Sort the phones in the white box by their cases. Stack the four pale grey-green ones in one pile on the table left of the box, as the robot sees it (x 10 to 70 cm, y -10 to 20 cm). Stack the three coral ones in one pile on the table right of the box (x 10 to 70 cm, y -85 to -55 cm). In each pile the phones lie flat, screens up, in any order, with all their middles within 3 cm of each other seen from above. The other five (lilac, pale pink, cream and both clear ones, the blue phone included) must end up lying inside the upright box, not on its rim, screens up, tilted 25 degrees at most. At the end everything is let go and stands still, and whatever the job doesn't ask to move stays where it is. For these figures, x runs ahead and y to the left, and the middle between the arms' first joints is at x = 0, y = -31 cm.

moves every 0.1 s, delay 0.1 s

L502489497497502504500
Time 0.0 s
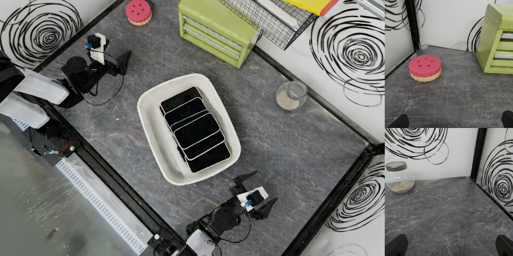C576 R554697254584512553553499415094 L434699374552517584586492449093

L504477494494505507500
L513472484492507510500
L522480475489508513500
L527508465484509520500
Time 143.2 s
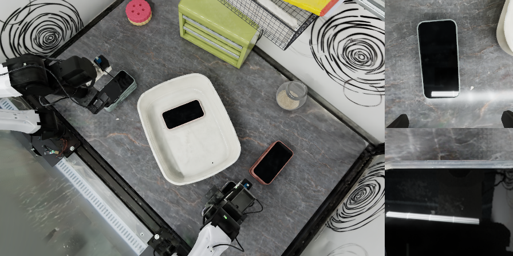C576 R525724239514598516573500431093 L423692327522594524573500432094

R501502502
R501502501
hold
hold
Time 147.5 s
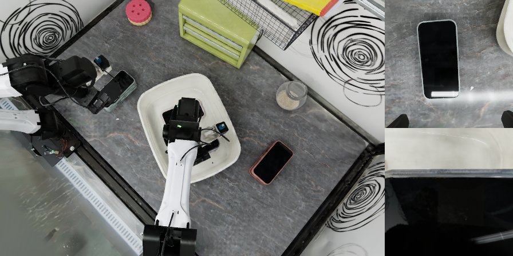C576 R501705284517599503540496409076 L423692327522594524573500432094

R506506513507502495490
R506505512508501495490
R506503512507501495490
R506500513507501495490
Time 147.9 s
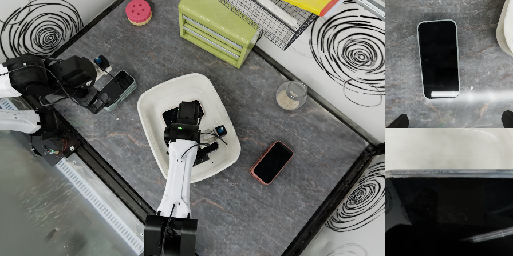C576 R501712284517599503539496408076 L423692327522594524573500432094

R506497514507501495490
R506495513506501495490
R505495511506500495490
R505495510505500495490
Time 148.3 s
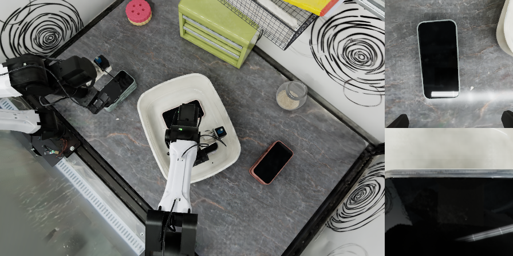C576 R501716285517598504538497408076 L423692327522594524573500432094

R505496510505500495490
R505494510505500495490
R505491511505500495490
R505488511505500495490
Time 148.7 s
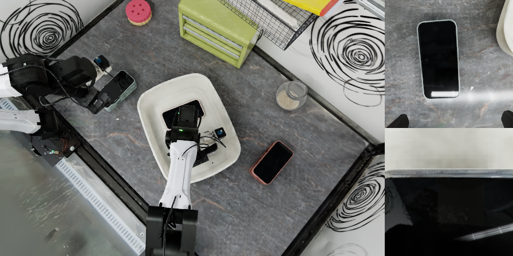C576 R501719284517598504538497408076 L423692327522594524573500432094

R505486511505500495490
R505485510505500495490
R505485510505500495490
R505486510505501496490
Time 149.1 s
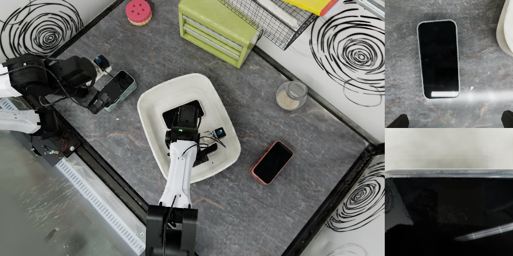C576 R501719285518598504538497408076 L423692327522594524573500432094

R504486510505501497490
R503487509505501498490
R502488508504500498490
R501492504503500499490
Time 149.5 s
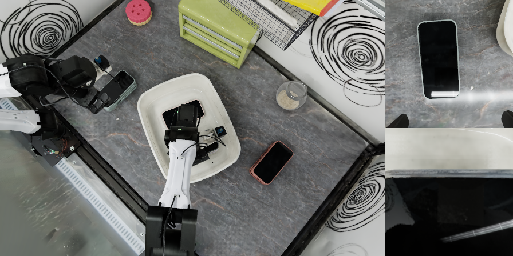C576 R502718286521598506538497407076 L423692327522594524573500432094

R500494502
R500495501
R500496500
R500498500
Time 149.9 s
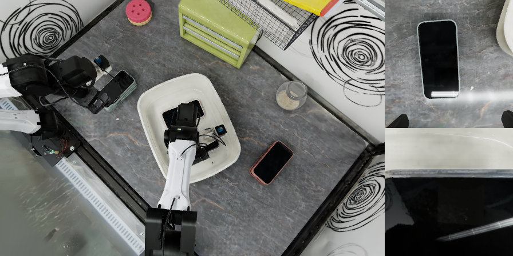C576 R502716287522597508538499407076 L423692327522594524573500432094

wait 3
R504503501
R508505503
R508509503
R506513503
R506518502
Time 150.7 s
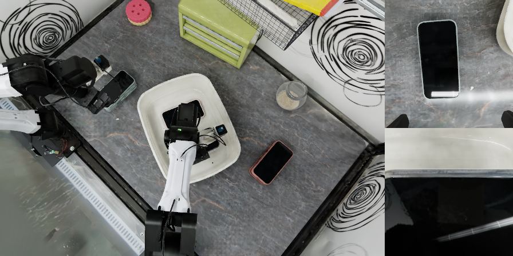C576 R502716287522597508538499407076 L423692327522594524573500432094

R504523501
R504527498
R503531495496499501490
R503530493495499501490
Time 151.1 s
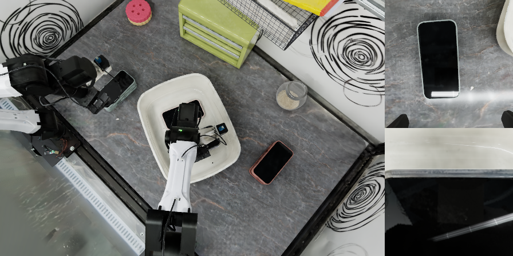C576 R503716289522597512537503407076 L423692327522594524573500432094

R503527493495499501490
R503523495495499501490
R503520495495499501490
R503520495495499501490
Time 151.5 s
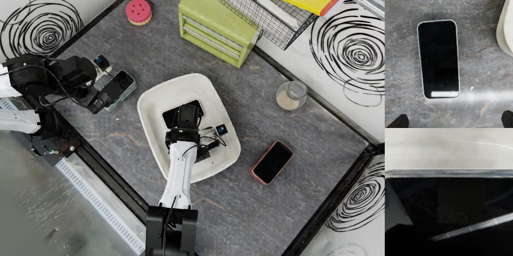C576 R503719289522597512537503407076 L423692327522594524573500432094

R503520494495499501490
R502519494495499501490
R502517494496499501490
R500511494497499501490
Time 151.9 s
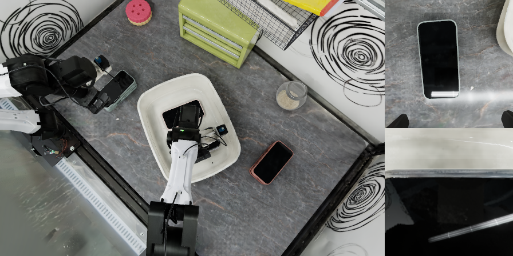C576 R504721289522597510538501407076 L423692327522594524573500432094

R499505497
R499501500500500501519
R498500501500500501519
R498500500500500501514
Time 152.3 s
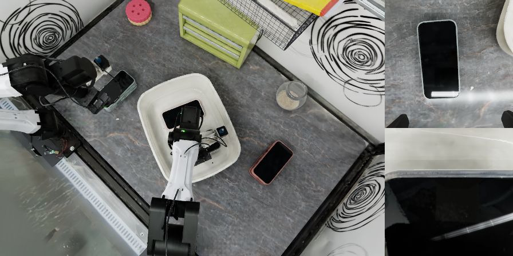C576 R504724288522597509538500408086 L423692327522594524573500432094

R498501497
R498501495
R498502495
R498489495
R498476496
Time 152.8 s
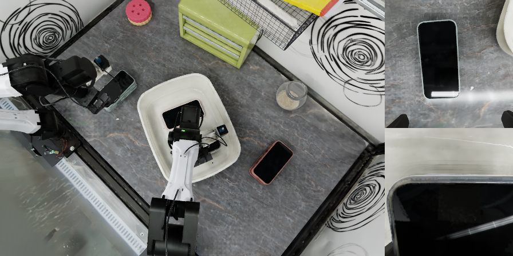C576 R504723289522597510538501408093 L423692327522594524573500432094

R498463497
R499455498
R498454495499497500500
R498457492497494499500
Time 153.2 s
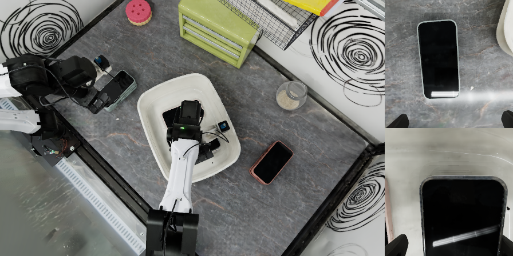C576 R505712291522597512539503408093 L423692327522594524573500432094

R503460488496491499500
R507461486496490499500
R517467481497489498500
R525473478497489498500
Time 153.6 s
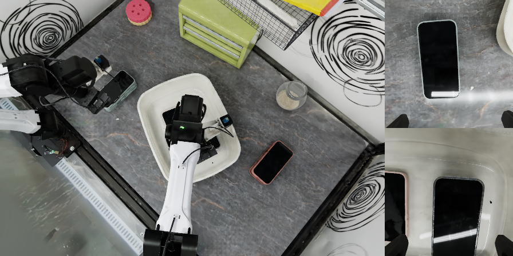C576 R506698290523596515545503411093 L423692327522594524573500432094

R531484476498488498500
R533493477498487499500
R533502477498486499500
R532506479498485500500
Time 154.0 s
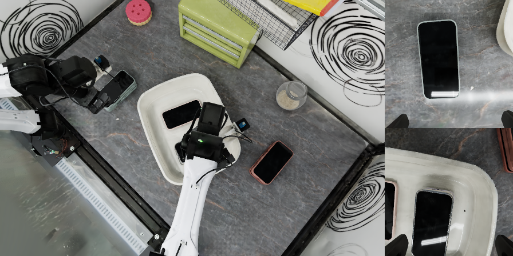C576 R518691282525595516551501414093 L423692327522594524573500432094

R532507482499485499500
R532505485501485499500
R532504486502484499500
R533503487503484499500
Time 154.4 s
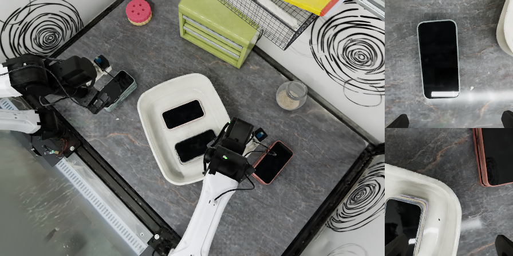C576 R530692274525595517559499419093 L423692327522594524573500432094

R533503487503484499500
R531504488503484499500
R520504494502486500500
R516504497502489500500
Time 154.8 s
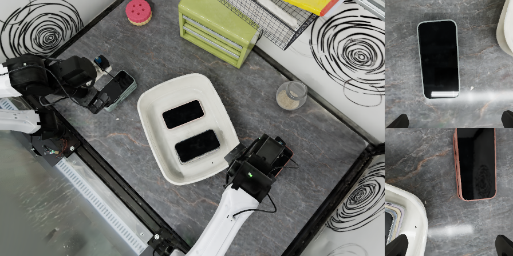C576 R543691267525595520566499425093 L423692327522594524573500432094

R514504498502492501500
R515504498502494501500
R516504498502496501500
R514504501502496501500
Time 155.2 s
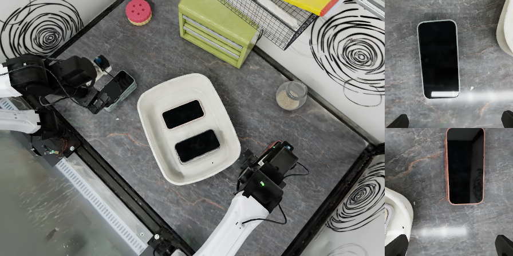C576 R548691263524595521570498429093 L423692327522594524573500432094

R511504504502496501500
R511504505502497502500
R510505505502498502500
R510505505502498502500
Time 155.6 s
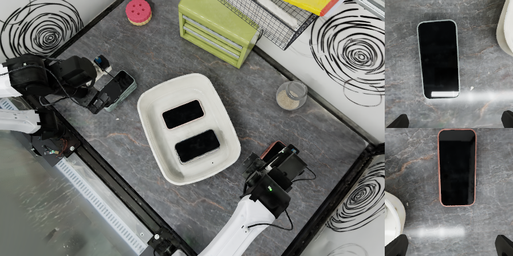C576 R551691262524595522571498430093 L423692327522594524573500432094

R509506504502498502500
R508505504502498502500
R506505506502498502500
R504505507502498502500
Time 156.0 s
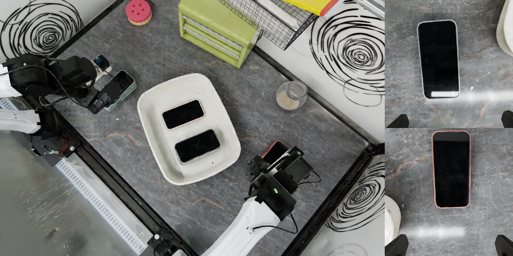C576 R554691260524595522571498430093 L423692327522594524573500432094

R502505508502498502500
R501505508502498502500
R502505508
R502505508
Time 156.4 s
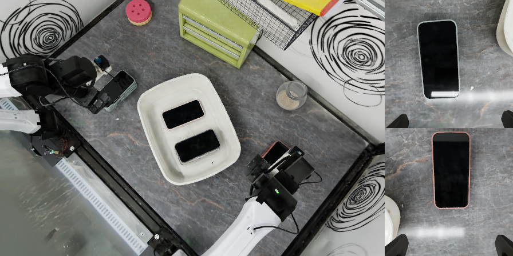C576 R554691260524595522572498431093 L423692327522594524573500432094

R502504506
R501502504
R501500503
hold
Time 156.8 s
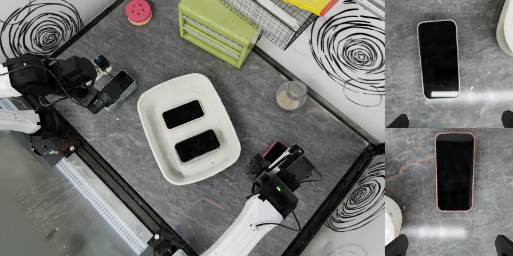C576 R554692262522595524573500431093 L423692327522594524573500432094

hold
hold
hold
hold
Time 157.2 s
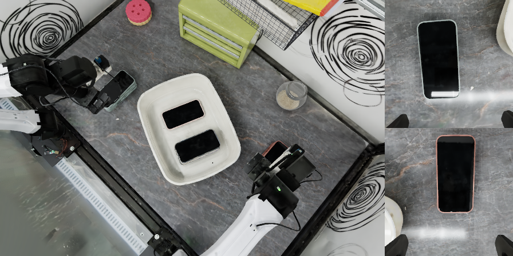C576 R555692262522594524573501431093 L423692327522594524573500432094

hold
hold
hold
hold
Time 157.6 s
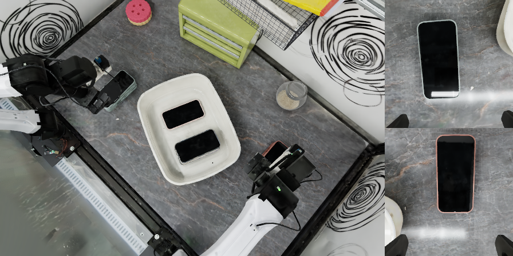C576 R555692262522594524573501431093 L423692327522594524573500432094

hold
hold
hold
hold
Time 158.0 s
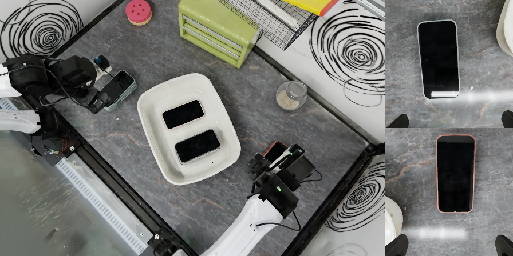C576 R555692262522594524573501431093 L423692327522594524573500432094

hold
hold
hold
hold
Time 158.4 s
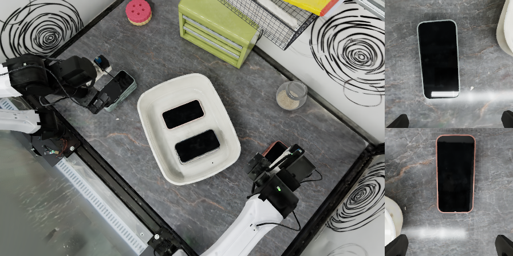C576 R555692262522594524573501431093 L423692327522594524573500432094

done
